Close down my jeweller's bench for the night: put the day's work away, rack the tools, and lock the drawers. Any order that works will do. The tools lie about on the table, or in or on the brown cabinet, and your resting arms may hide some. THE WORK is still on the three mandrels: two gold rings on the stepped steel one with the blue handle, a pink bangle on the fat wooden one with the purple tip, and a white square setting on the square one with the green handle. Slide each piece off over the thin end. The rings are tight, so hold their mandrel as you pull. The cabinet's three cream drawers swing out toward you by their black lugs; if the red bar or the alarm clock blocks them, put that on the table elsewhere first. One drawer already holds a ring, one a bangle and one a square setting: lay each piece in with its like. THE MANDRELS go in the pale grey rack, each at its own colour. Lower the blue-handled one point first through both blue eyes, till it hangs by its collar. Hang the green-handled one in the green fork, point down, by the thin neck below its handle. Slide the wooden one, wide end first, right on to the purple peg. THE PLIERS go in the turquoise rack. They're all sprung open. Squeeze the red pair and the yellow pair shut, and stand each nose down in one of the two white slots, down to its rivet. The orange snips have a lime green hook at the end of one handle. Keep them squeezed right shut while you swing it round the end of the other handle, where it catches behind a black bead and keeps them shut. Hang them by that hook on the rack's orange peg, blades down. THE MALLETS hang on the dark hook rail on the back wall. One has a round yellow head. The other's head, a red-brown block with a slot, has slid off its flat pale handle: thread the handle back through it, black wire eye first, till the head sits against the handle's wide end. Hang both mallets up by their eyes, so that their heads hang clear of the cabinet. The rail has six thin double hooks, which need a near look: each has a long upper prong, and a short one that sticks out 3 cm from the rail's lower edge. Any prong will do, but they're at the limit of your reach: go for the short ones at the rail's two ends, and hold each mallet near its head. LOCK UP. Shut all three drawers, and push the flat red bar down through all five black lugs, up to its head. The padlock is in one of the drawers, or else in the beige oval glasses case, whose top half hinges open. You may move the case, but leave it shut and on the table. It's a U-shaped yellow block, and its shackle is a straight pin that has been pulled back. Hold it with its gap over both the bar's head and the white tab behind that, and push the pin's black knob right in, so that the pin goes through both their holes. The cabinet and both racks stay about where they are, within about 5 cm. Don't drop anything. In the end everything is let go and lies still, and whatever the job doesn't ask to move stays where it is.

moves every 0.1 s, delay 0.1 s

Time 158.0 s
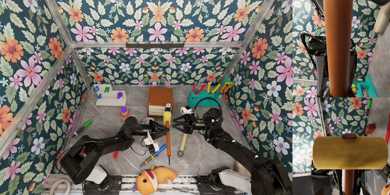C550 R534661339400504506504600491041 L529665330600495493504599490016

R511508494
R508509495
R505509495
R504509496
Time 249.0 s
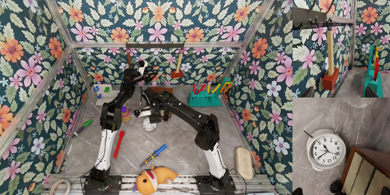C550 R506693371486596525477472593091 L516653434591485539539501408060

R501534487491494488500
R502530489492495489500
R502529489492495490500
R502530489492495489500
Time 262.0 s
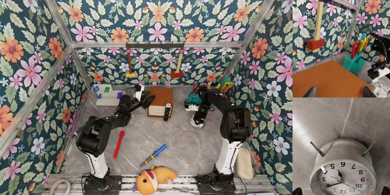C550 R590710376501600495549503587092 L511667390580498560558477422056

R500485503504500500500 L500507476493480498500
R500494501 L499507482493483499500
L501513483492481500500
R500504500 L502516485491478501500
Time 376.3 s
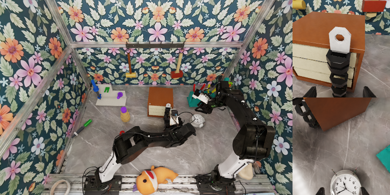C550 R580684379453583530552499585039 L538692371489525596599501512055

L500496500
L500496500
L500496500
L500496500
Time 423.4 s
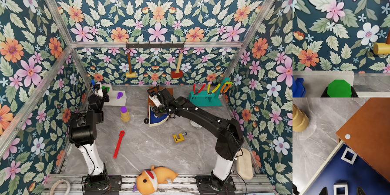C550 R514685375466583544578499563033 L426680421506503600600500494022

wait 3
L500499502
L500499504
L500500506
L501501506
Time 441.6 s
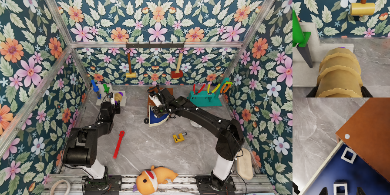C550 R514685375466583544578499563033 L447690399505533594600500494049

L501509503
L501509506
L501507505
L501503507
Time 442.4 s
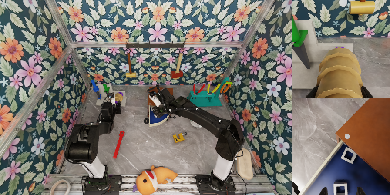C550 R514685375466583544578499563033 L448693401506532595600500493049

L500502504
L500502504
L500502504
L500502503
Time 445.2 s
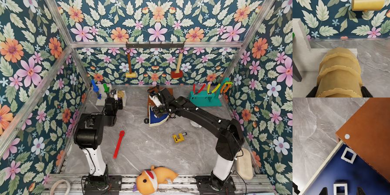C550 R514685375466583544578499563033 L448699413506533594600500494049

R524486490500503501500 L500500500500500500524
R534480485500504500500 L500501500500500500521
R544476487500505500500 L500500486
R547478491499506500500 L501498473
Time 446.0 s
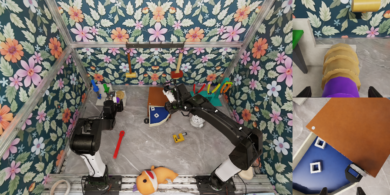C550 R534673376470581551586500551033 L449693405505532595600501494062

R542503508496508498500 L529495466484505502482
R540503511497508499500 L533505465479506503482
R538502513497508499500 L534508466476506503490
R537503517497509500500 L535506468476506504482
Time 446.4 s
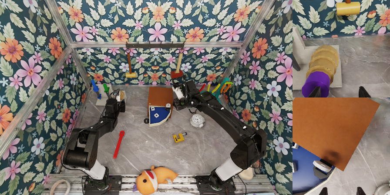C550 R548673382477582552591500540033 L460687398511541590599502487045

R535504520498510500500 L534505467476505504482
R532506523498510500500 L532508466476505504490
R520508515497506500500 L531513463475505504482
R509507508498502500500 L530515461475505504482
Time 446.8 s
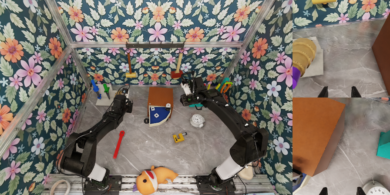C550 R559674388483582554595500530033 L473685392517556581598503478019

R501503502 L528515462476504504491
R498501500 L529518462477504505490
R498501500 L529523463476504505490
R498501500 L528528464476504506500
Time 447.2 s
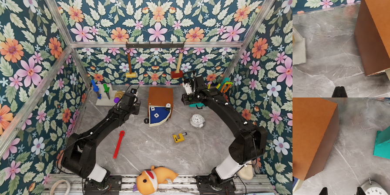C550 R560674389483583554596500529033 L485685384521568570596501471000

R498501500 L528531464475504506500
L527530464476504506500
L523526468479503506500
R500502500 L522522472483502505500
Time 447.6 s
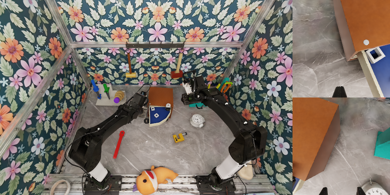C550 R559674389482583554595501530033 L497690377522580556593500464000

R500502500 L522518477487500504500
L524513481494499502500
L526509485500498500500
L527507491505498498500
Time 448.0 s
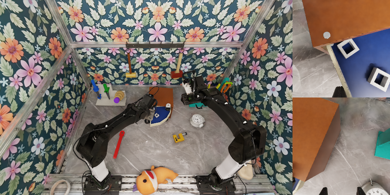C550 R559675389482583553595501530033 L506693374521583552593500463000

L531507498510498496500
L531508506512498495500
L530509512513498494500
L519507510510498496500
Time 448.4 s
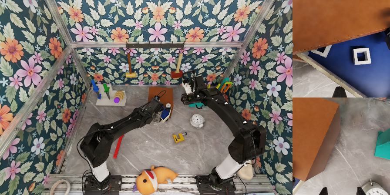C550 R559675389482583553595501530033 L517693375525575562593500463000

L514506513509498496500
L510505513509499496500
L511505514509499497500
L507506510507499498500
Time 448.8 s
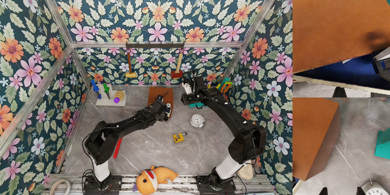C550 R559675389482583553595501530033 L522693380528566569593498464000

L505506508506500499500
L503506507506500499500
L502507506506500500500
L501508506506500500500
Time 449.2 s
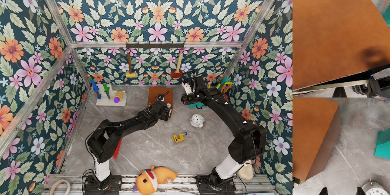C550 R559675389482583553595501530033 L524692384530560574593497464000

L500509503504500501500
L498509504
L497509505
L497509505499500503500
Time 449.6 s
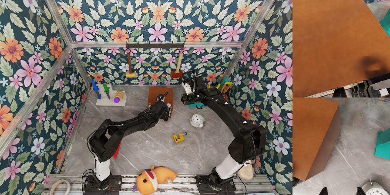C550 R559675389482583553595501530033 L525692385531557576593497464000

L498509503
L498508503
L497507503
L497506503
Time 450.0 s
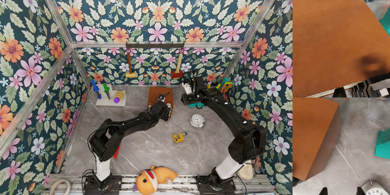C550 R559675389482583553595501530033 L525693385531557576593498464000

L497506503
L497506503
L497506503
L497504503
L496502503
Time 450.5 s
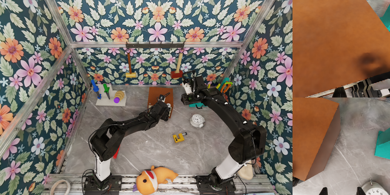C550 R559675389482583553595501530033 L526695385531558575593499463000

L496500503
L496500503
L496499503
L496499503
L496499503
L496499503
L496499503
L497499502
L497499502
L493495489
L491491474
L490491473
L482490467495499501514
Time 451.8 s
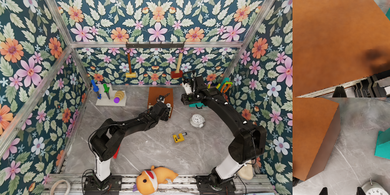C550 R559675389482583553595501530033 L522696384528559576594501465000

L477490464491500501509
L467500462484500502518
L461511461479500504510
L467516466480500504507
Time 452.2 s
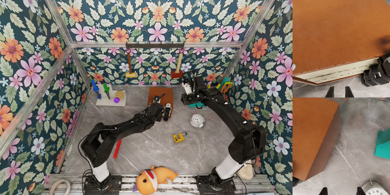C550 R559675389482583553595501530033 L513691380524563574595500469020

L467522463477501505513
L468524459476503505513
L472520461478503503508
L469518460478502503514
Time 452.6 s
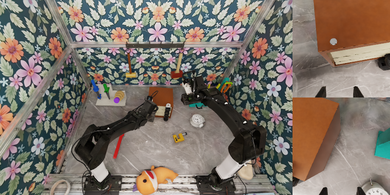C550 R559675389482583553595501530033 L501696377518575563596500473033

L468518459476502503513
L473517460478503503507
L470517459477503503512
L470515458477504503512
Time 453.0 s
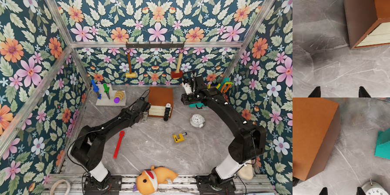C550 R559675389482583553595501530033 L490700373513585550597499477051

L474511460479504503507
L472510460478503503500
L472509459477504502500
L477506462480504501500
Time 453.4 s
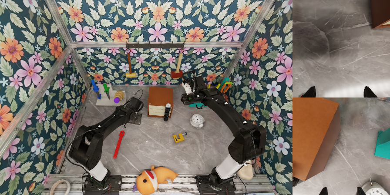C550 R559675389482583553595501530033 L478705368508593535598499480057

L476507462479503501500
L479508462479504501500
L480507463479504501500
L489506468483504501500
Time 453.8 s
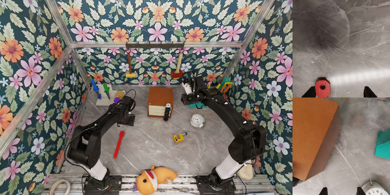C550 R559675389482583553595501530033 L467706364504597523599500483057

L493507468484504501500
L495506469485504500500
L494505471485503500500
L495504473486503499500
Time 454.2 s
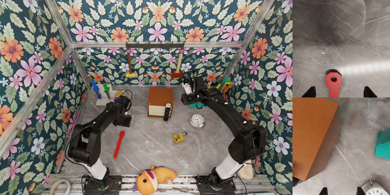C550 R559675389482583553595501530033 L462708362501599515599501484057

L499503473487503499500
L501503473488503499500
L501502474488503498500
L501502475488503498500
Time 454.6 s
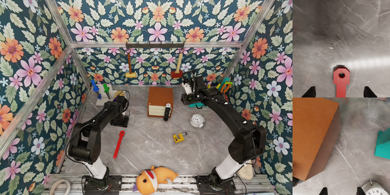C550 R559675389482583553595501530033 L459709360500600510599502484057

L500502475488503498500
L504501476489503498500
L508500476491503498500
L510499477492503498500
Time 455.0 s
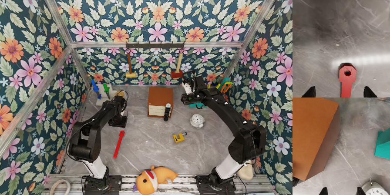C550 R559675389482583553595501530033 L456710360499600506599502484057

L510498478492503498500
L510498478492503498500
L510498478492503498500
L508498480493502498500
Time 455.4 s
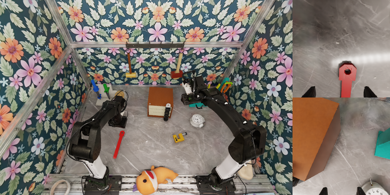C550 R559675389482583553595501530033 L456710358500600504599501484057

L507498485495502498500
L504498490497501499500
L502498494
L500498497
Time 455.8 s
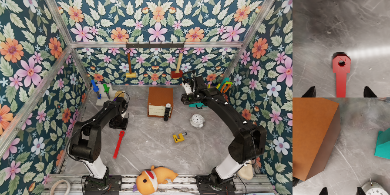C550 R559675389482583553595501530033 L458710355501600498598499482057

L500498499
hold
hold
hold
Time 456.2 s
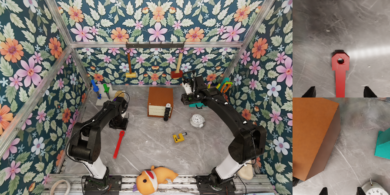C550 R559675389482583553595501530033 L458709354501600499598499482057

hold
hold
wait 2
L500513501
L500522501
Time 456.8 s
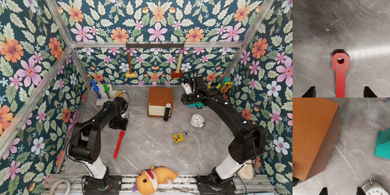C550 R559675389482583553595501530033 L458710354501600499598499482057

L500528502
L501526505
L502519507
L502518506
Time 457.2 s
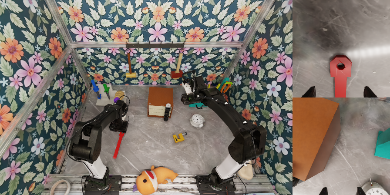C550 R559675389482583553595501530033 L458717353501600499598499482057

L501516505
L501518504
L500518503
L501517503
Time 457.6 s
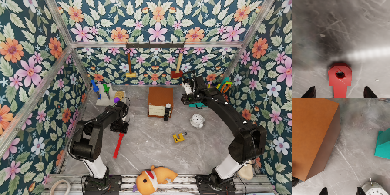C550 R559675389482583553595501530033 L458720354501600500598499482057

L500516502
L500516502
L500514502
L500511502
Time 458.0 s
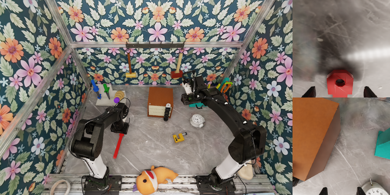C550 R559675389482583553595501530033 L458723354501600500598499482057

L500508502
L500507501
L500507500
L500506500
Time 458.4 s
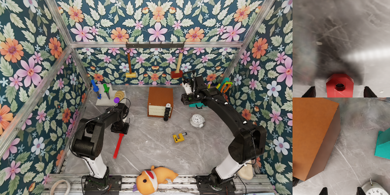C550 R559675389482583553595501530033 L459724354501600500598499482057

L500504500
hold
hold
hold
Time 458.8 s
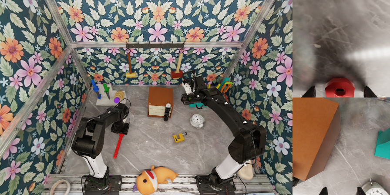C550 R559675389482583553595501530033 L459725354501600499598499482057

hold
L500500500500500500460
L500500500500500500460
L500500500500500500461
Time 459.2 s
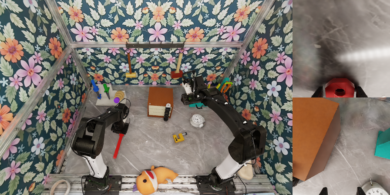C550 R559675389482583553595501530033 L459725354501600499598499482031

L500500500500500500470
L500500499500500500469
L500500499500500500469
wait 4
R504500497503500505500 L500485500
R508501494506499511500 L500470499
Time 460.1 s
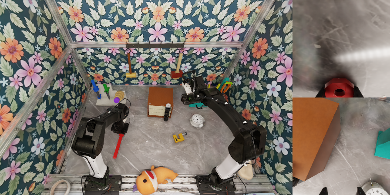C550 R559675389482583553595501530033 L459725354501600499598499482031

R510501491507498513500 L500462499
R511494491510498516500 L502450503
R507487494515496518500 L503444503503501499490
R504488495514495516500 L503451500
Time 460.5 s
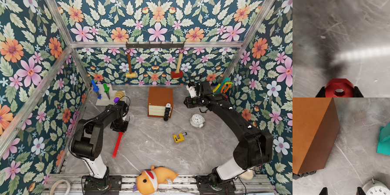C550 R564678385473577557595512529033 L459715355501600500598499482031

R504489494516494516500 L511454500507500499490
R504488495517492517500 L519457502511500498490
R503490494516493515500 L520463503512500498490
R504487494518492514500 L523461511516498498490
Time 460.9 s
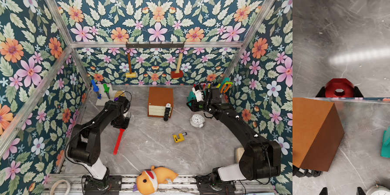C550 R569679383461567564592523533033 L464704355503600506598498480031

R503486494520491513500 L524461515519497498490
R504487493518491512500 L523463516519497498490
R506487492519490511500 L525460520522496497490
R505485491521489510500 L526456524525495497490
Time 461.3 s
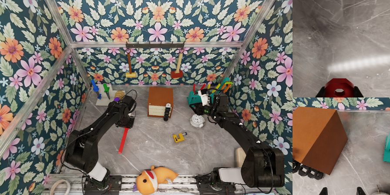C550 R572679381451553570587529540033 L472698355505598517598499480031

R504487490520489509500 L524459523524496497490
R505487489522488508500 L526456524525496496490
R505485488523487507500 L526453525526495496490
R505487487522489505500 L524455525525495496490
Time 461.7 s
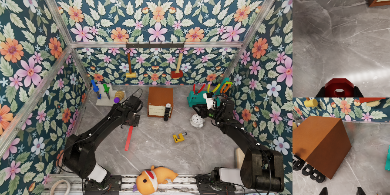C550 R576679379442537573582530549033 L481691358506594534598501480032

R505487486522488503500 L526451525526495495490
R506488485523486502500 L526449526527495495490
R506490486521487502500 L524451524525495495490
R507495484520487500500 L526448525527495494490
